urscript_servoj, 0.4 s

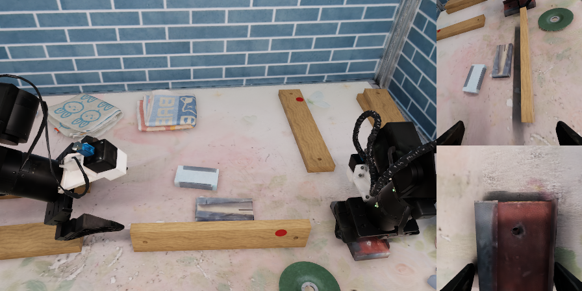R joints 5 81 33 -22 0 -1, 265 -282 15, 33 3 -95, 11 -99 1, 80. L joints -12 70 38 -25 45 70, 244 133 133, 23 -77 -60, -95 -6 -30, 93. Camera -124 1 561, 75 -4 -66, -3 -100 3
servoj([0.0872, 1.4134, 0.5690, -0.3874, 0.0078, -0.0257]) # right
rq_move(37) # right
servoj([-0.2009, 1.2297, 0.6570, -0.4318, 0.7850, 1.2167]) # left
rq_move(3) # left

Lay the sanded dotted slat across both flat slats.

servoj([0.1033, 1.2628, 0.7352, -0.6698, -0.0271, -0.0813]) # right
rq_move(109) # right
servoj([-0.2760, 1.1056, 0.6506, -0.4659, 0.5844, 1.1909]) # left
rq_move(1) # left
